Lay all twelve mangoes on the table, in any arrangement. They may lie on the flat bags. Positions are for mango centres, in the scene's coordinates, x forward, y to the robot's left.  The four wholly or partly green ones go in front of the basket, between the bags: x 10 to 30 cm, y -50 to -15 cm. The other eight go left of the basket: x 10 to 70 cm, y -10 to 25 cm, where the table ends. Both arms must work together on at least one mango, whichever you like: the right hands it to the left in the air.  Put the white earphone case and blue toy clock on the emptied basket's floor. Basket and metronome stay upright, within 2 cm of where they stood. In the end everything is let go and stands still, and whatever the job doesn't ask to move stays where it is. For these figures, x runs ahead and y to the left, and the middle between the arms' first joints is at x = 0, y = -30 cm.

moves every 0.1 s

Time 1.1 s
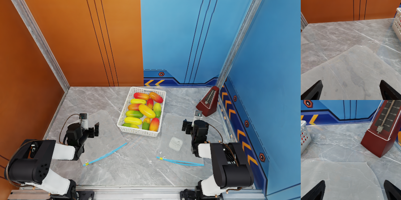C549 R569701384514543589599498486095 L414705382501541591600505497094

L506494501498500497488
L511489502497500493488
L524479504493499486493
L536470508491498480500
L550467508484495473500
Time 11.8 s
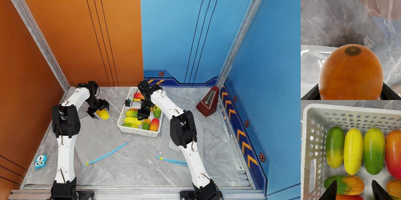C549 R488700392463593503509500600057 L425718407523597503570481569087

hold
hold
hold
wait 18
R500510500499500500500 L498489499
R499521500498501500500 L496480498
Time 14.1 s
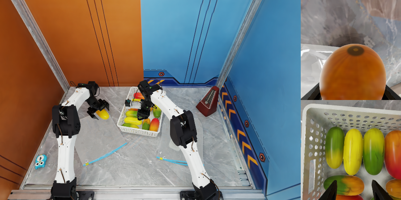C549 R487701392463593503509500600057 L425718407523597502569482570087

R497533500497501499500 L494465497
R495539500496502499500 L492450498
R493535501 L492445497
R492529501 L490447494
R492522502 L490462492
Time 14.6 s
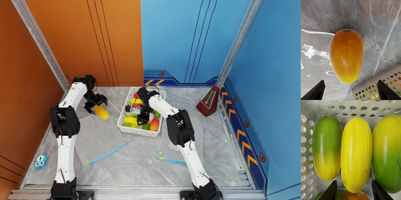C549 R487715391465594500510504599057 L425705407523597504569481570087

R492518503 L492476492
R494513502 L494488492
R496508501 L496490495
R497504500 L496490498
R498502499 L496490499
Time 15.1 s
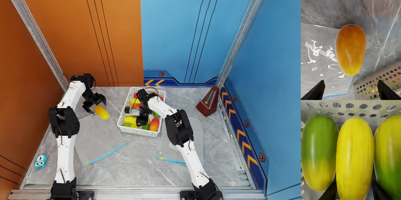C549 R485718392465593501510503599057 L424702405523597501569483570087

R499502499 L496490500
R499502499 L497491502
R499501499 L498491503
L500493502
L500496501
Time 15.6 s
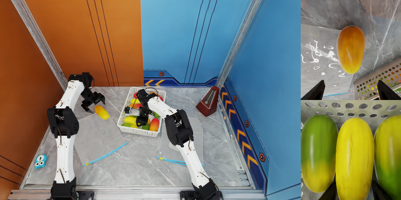C549 R485719392464593501510503599057 L423700405523597503570482569087

hold
L500502500
L500504500
L500504500
L500504500
L500504500
L500504500
L500504500
L500504500
L500504500
L500503500
L500503500
L500503500
L500503500
L500503500
L500503500
R500500499500500501475 L500503500
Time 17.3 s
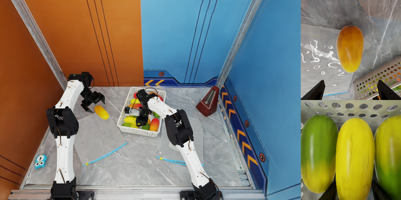C549 R485719392464593501510503599051 L423699405523597503570481569087

R500500499500500501475 L500503500
R500499500500500501487 L500503500
R500497500500500500492 L500503500
R500497500501500500493 L500503500
R500497500500500500493 L500502500
R502487499 L502490494501503498491
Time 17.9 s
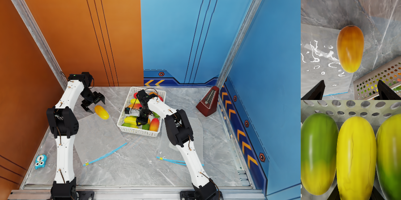C549 R485720392464593501510503599040 L423699405523597503570482569085

R504476497 L504478488503505496491
R508460495 L508465476508509492495
R511445494 L511446468514513488500
R514420492 L515429462523517485500
R516401491504499502490 L518423462530519482500
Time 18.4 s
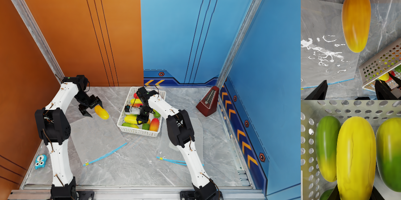C549 R487710389466594498510506599040 L425691391534594503575471560078

R512399485506505507490 L521428456532522481500
R508407479506510511490 L523434454533524481500
R499430470505517517490 L525436453535526481500
R487450469505522523490 L526436451537527482500
R477466471505524530490 L526435449539527483500
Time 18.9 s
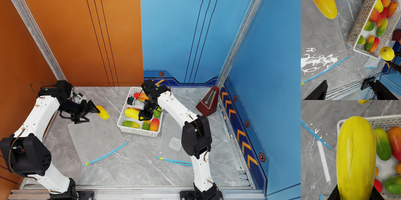C549 R490685376455589507526506596039 L432669368556580522576440524078

R464466478507524537490 L526434446540526483500
R458460485507523543490 L526435445541525484500
R457453489506522547490 L526436444541525485500
R456447489504518549490 L530446450538523488500
R457444486502515551490 L533456456534521489500
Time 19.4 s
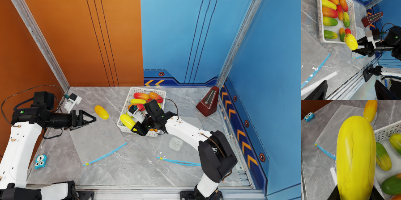C549 R480685360427566519545525586039 L440650348574557536566429475078

R457439484499510552490 L532477475523515492500
R460436481496506552490 L530490493516510494500
R462430479494501552490 L521493504510505496500
R465426475493497552490 L511490506508502496500
R469426474492493549490 L505485505508500497500
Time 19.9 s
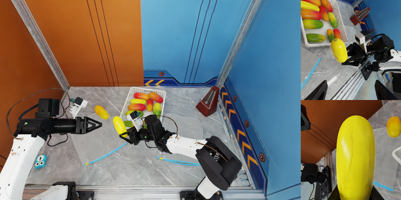C549 R467678348405527516529559575039 L448649344580549534560430461078

R472431473492490545490 L504487502507501498500
R479442478493490537490 L504488500506501498500
R486449481495491531490 L504489499506501499500
R494456489499495523490 L503490498506502499500
R499463495502498517490 L502492497504501499500
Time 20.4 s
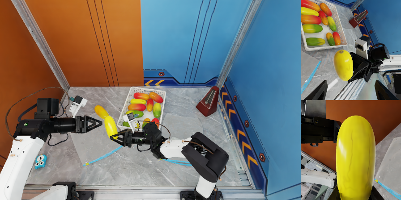C549 R459667340400497503500575566039 L448647345580547536559431458078

R502471500504500512490 L501495498
R502478502504501509490 L501497499
R502482502504502507490 L501498499
R502485503504503507490
R502487503504503506490
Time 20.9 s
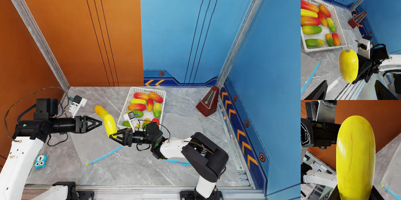C549 R459662339401490502494574567039 L448646344581546537559431457078

R501490503504502504490
R501495503502502502490
R500498503
R500500502
hold
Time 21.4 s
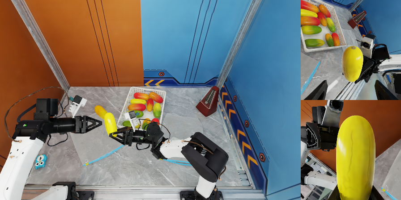C549 R459660340401487503492572569039 L448646344581546537558431457078

hold
hold
L507503502
L513506505
L519511508
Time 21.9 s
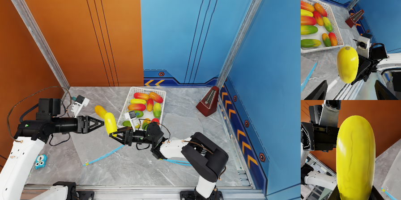C549 R459660340401487503493572569039 L452646343583545534556431455078

L519517513
L518519517500496502500
L516517520501495501500
L515516522501494501500
L515517522501494501500
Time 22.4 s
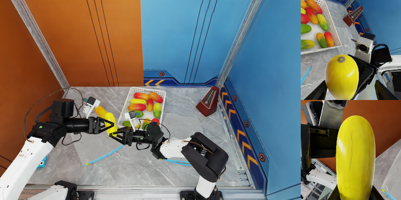C549 R459660340401487503493572569039 L461651346584545532555430454078

L509514519501494502500
L503510515501494502500
L498507512501494502500
L497508510501496502500
L497508508500496502500
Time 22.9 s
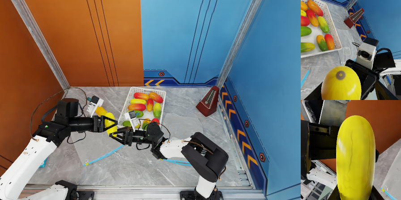C549 R459660340401487503493572569039 L463651348583544534556431455078

L497509507500497502500
L497508506500497502500
L498506504
L499503503500499500460
L499501501500500500460
